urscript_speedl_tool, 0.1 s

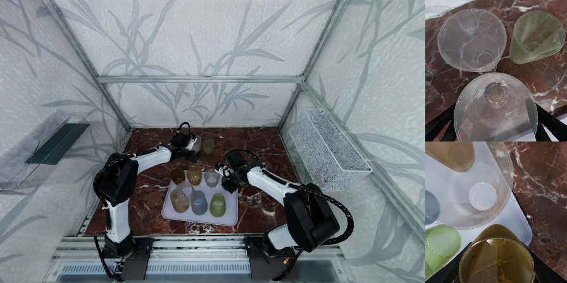R 84 733 325, -28 94 21, 58 -1 81, 71. L -130 734 507, 25 82 51, 89 0 -45, 95. Camera 799, 0 77 64, 100 0 0

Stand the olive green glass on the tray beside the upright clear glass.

speedl(in_tool([0.003, -0.002, -0.003, 0.00, 0.00, 0.00]), a=5) # right
rq_move(100) # right
speedl(in_tool([0.000, 0.000, 0.000, 0.01, 0.03, 0.00]), a=5) # left
rq_move(0) # left
